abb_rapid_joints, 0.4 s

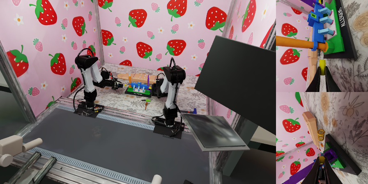R joints 32 89 17 47 -4 104, 306 -108 65, 74 52 -43, -50 -1 -87, 13. L joints -12 89 11 52 31 84, 293 155 61, 65 -66 -37, -50 0 -87, 13. Camera -871 -350 872, 78 25 -58, 30 -95 0
T_ROB_R: MoveAbsJ [31.7,89.0,16.9,46.7,-3.5,104.1], vmax, fine, tool0;
T_ROB_R: g_MoveTo 13.3;
T_ROB_L: MoveAbsJ [-12.1,88.5,10.6,52.0,30.6,83.6], vmax, fine, tool0;
T_ROB_L: g_MoveTo 13.1;

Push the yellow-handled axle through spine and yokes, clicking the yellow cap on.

T_ROB_R: MoveAbsJ [31.9,88.9,17.1,47.1,-4.5,104.3], vmax, fine, tool0;
T_ROB_R: g_MoveTo 0.0;
T_ROB_L: MoveAbsJ [-12.1,89.4,11.4,53.3,30.3,82.5], vmax, fine, tool0;
T_ROB_L: g_MoveTo 0.0;
